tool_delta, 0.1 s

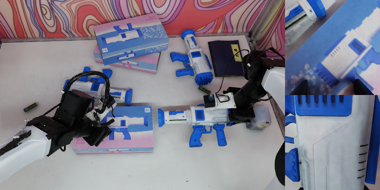R 294 702 321, -16 99 -4, 0 4 100, 58. L -122 713 285, 37 85 39, 72 0 -69, 65. Camera 795, 1 87 49, 100 -2 0

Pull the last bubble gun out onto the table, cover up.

R517477451498505498459 L491499511499497500501
